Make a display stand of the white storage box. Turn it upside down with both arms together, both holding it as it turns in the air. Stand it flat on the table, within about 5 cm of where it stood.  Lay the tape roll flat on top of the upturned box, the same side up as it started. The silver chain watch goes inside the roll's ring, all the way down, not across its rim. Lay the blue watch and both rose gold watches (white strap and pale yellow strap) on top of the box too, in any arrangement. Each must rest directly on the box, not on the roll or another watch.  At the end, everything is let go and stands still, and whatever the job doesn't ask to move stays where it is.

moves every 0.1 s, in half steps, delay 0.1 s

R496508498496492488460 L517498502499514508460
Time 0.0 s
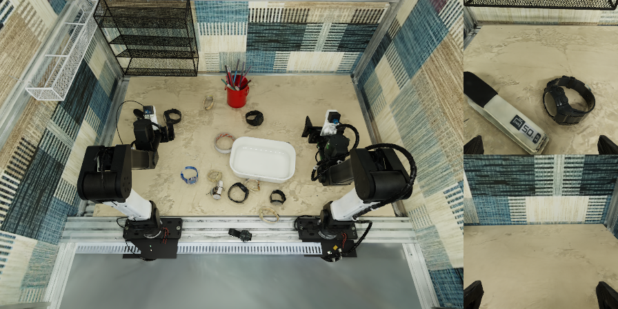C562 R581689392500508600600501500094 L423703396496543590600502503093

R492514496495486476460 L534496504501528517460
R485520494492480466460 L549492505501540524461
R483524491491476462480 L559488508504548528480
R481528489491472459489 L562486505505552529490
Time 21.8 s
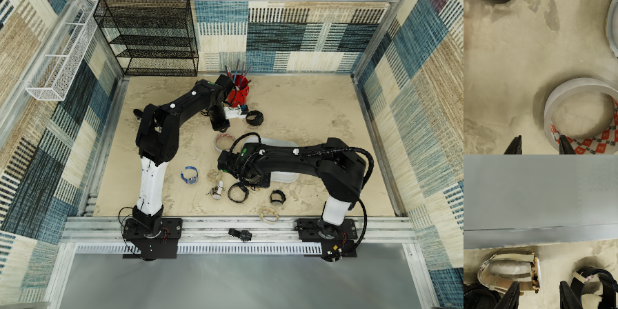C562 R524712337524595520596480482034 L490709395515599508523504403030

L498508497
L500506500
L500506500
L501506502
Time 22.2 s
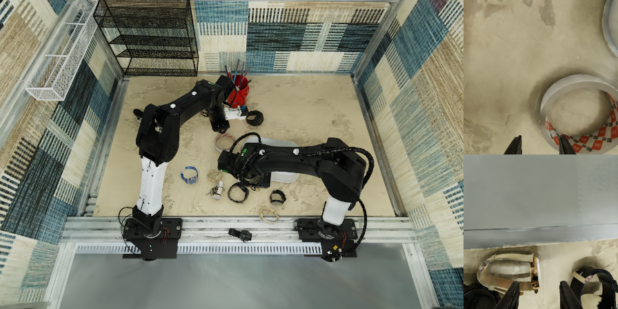C562 R524712336524595520596480482034 L490710394515599507523503403030

hold
hold
hold
L501496502
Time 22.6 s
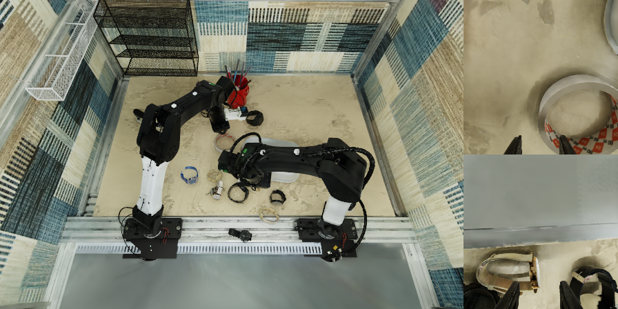C562 R524712336524595520596480482034 L490711394514599506523503403030

L501496502
L501496502
L501496502
L501496502
L501496502
L501496502
L501496502
R499520498 L501496502
R499538498 L501496502
R500546497 L501496502
R500546500 L501496502
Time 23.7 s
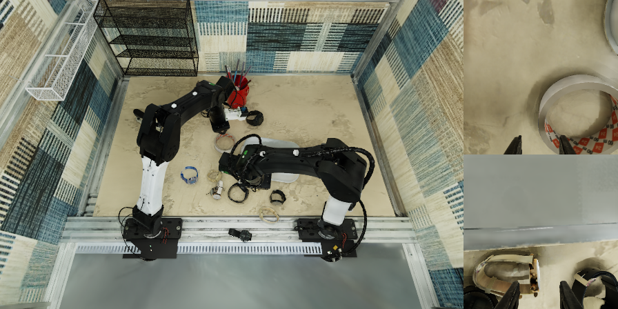C562 R525716336523595520597481482034 L490711394514599506523503403030

R497538502 L501496502
R497530502 L501496502
R497522502
R501518502 L501496502
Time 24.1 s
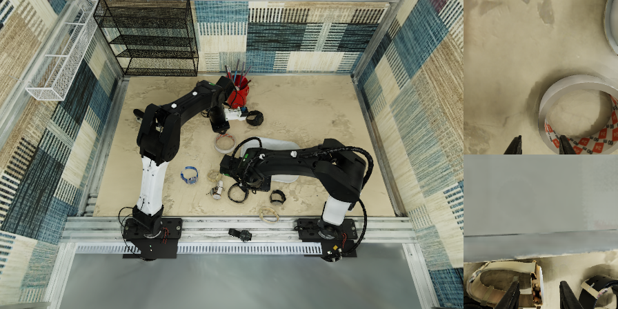C562 R524718336521596520597483482034 L490711394514599506523503403030

R503518500498500494500
R504518499498500494500 L501496502
R504518499497500492500
R504514499498500494500
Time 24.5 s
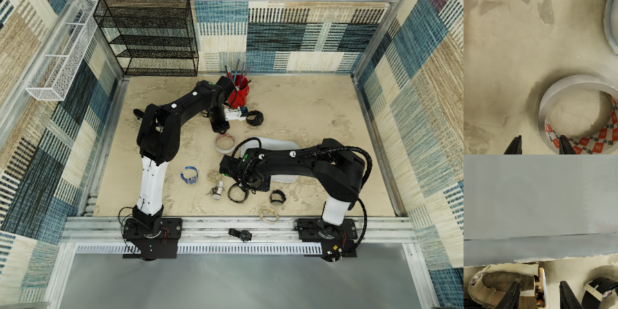C562 R524719336522596520597481482034 L490711394514599506523503403030

R503506500498500497467
R501500502500500500467
R501498502500500500487
R500498503500500500493
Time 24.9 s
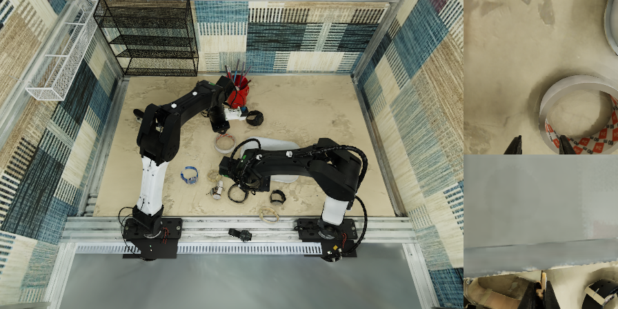C562 R524720336523595519596480482008 L490710394514599506523503403030

R500498503500500500493
R501498502500500500493
R500492503
R500484503
R500460503
R500434503
R500390503501502502493
